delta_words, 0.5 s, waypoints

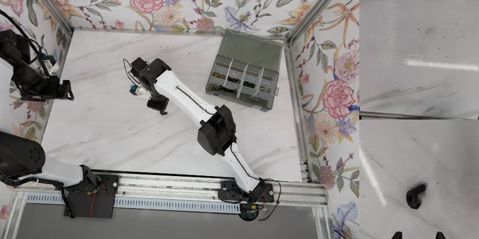R -71 711 294, 1 100 0, 30 -1 95, 30. L -424 594 272, 0 100 -1, 100 0 5, 95. Camera 792, 0 95 31, 100 0 0

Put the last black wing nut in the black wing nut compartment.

R left 6 down 6 near 1 cw 6 tipleft 1 open 1 L right 0
